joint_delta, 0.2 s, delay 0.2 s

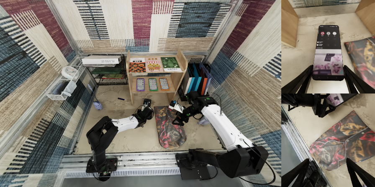R joints 4 77 71 -77 -27 -46, 235 -217 182, 6 46 -89, 78 -57 -24, 89. L joints -50 110 64 -2 -26 -27, 360 -15 61, 71 -19 -68, -24 -97 3, 72. Camera -24 37 799, 63 -2 -78, -5 -100 -1

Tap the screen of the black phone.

R502497506485476495501 L537624643427433445485
